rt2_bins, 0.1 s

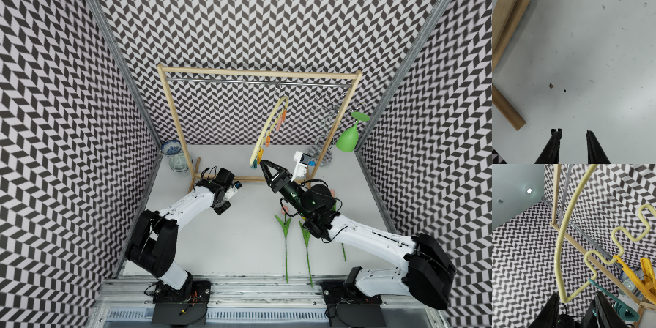R 299 15 392, 68 67 30, 61 -29 -74, 36. L 320 194 93, 34 8 -94, -71 -64 -31, 28. Camera -108 72 902, 62 0 -78, 0 -100 0

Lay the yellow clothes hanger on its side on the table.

0 128 128 128 128 129 128 157 131 137 131 124 128 143 181
